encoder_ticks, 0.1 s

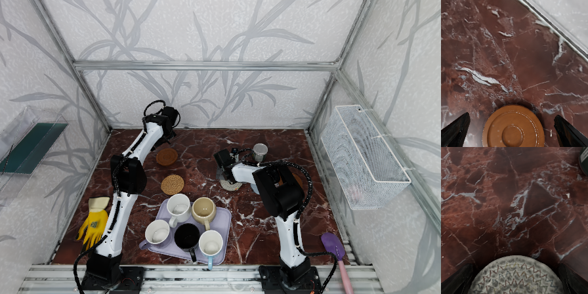R joints 31 120 73 -16 22 36, 432 -123 14, 54 -10 -83, -19 -98 0, 93. L joints -14 152 149 -68 -30 -55, 572 242 92, 38 42 -82, 72 -69 -2, 93. Camera -124 -62 877, 64 0 -77, 0 -100 0
2398,3418,2875,1871,2294,2457,93,1884,3779,3747,1269,1702,1421,93

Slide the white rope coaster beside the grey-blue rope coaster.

2413,3396,2832,1842,2276,2489,93,1884,3779,3747,1269,1702,1421,93
